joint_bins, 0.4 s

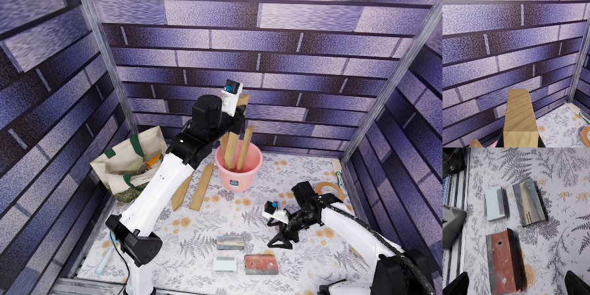R joints 15 77 52 -59 -45 -54, 194 -132 132, -9 70 -71, 93 -19 -31, 87. L joints -37 108 133 -29 -2 1, 442 -15 501, 83 -56 -8, -56 -83 -4, 18. Camera -115 51 885, 70 -1 -71, -1 -100 1

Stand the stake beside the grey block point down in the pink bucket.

120 135 133 122 119 124 239 123 154 135 161 124 137 0
